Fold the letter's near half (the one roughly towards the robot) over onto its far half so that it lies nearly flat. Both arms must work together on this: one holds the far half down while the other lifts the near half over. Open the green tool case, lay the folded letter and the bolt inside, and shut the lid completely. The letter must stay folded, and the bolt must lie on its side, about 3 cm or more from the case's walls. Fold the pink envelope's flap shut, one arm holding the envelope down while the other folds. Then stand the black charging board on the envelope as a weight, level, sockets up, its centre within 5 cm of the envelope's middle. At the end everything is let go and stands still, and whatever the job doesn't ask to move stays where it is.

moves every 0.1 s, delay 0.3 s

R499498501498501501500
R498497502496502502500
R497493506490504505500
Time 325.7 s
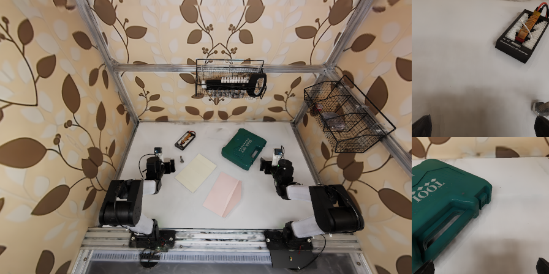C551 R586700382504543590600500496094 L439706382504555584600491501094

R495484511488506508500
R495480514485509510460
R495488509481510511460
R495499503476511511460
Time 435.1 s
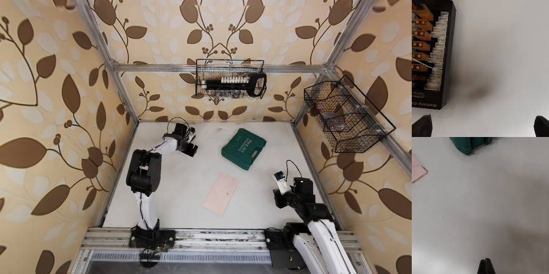C551 R580699335479578558594499535000 L471706404522589541588501452093

L495488527501504500500
L495487534503504499500
L493489530503503499500
L494489525503502499500
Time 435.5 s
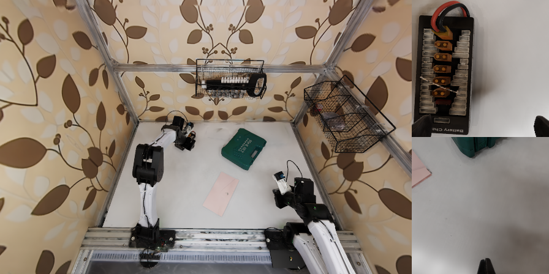C551 R579699335477577559593500536000 L468707414522590536586500448093

L496488521503502499500
L498487520504502499500
L498486520504502499500
L497487520505501499500
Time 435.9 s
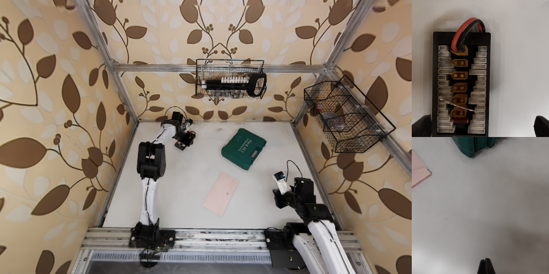C551 R579699335477577559593500536000 L465708420522591534584499446093

L496487520505501499500
L496488519504501499500
L497487518505501499500
L499487515505500498500
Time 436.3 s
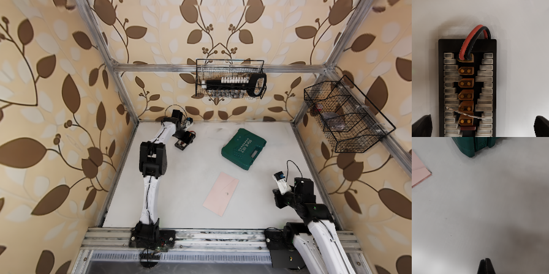C551 R579699335477578559593500536000 L465708423522592532583499445093

L499487511505500498500
L500486513506500498500
L500486514507500498500
L500485515507500498500
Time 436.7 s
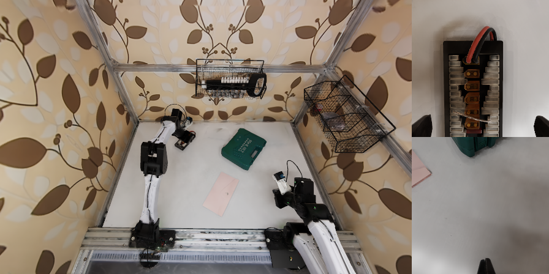C551 R579699335477578559593500536000 L464708424522593531583498444093

L500487514506500498500
L500489512506500499500
L501495507504500499500
L501500502
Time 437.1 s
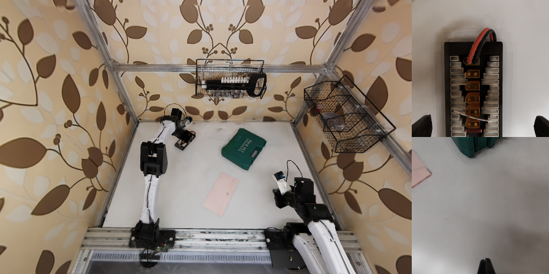C551 R579699335477577559593500536000 L464707425523592532583498444093

hold
L500502498
L500502497
L500500498
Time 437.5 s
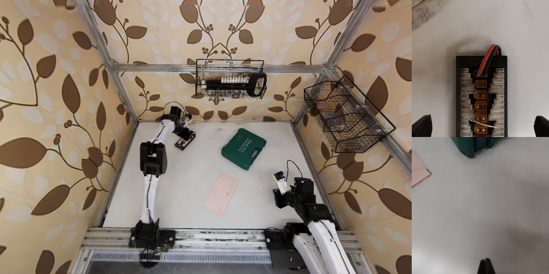C551 R579699335478577559593499536000 L464704428524590536583500444093

hold
L500497500
L500497500
L500497500
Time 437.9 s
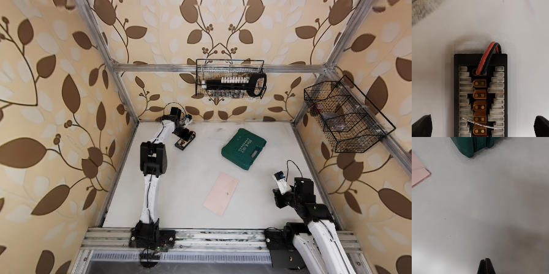C551 R579699335478577559593499536000 L464706428524590535583500444093

L500497500
L500497500
L500497500
L500497500
L500497500
L500497500
L500497500
L500497500
L500501500
L500506501
L499515502
L499522503
L499524504
L499523505
L499522505
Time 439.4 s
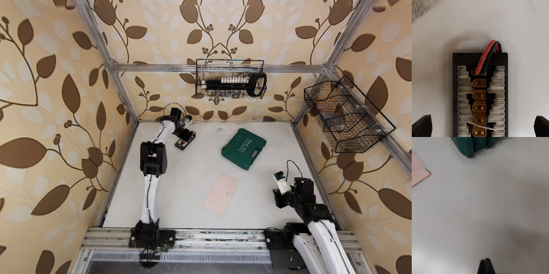C551 R579699335478577559593499536000 L464708427524591535583499444093

L499524504
L499524503
L499524503
L499524502
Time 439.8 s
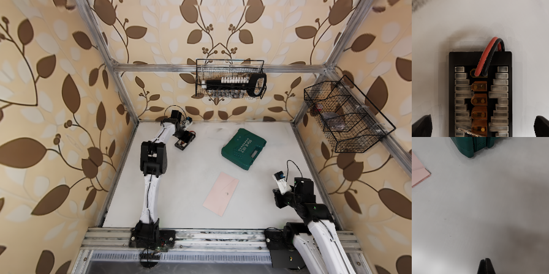C551 R579699335478577559593499536000 L464711428524590536583500444093

L499526500
L498528499
L498528499497500501500
L498525499497500501500
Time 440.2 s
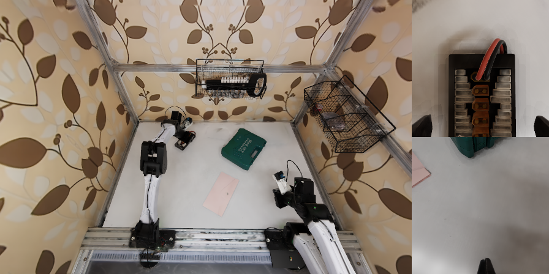C551 R579699335478577559593499536000 L464713429525589538583501444093

L498522500
L498521500
L498521500
L498521500
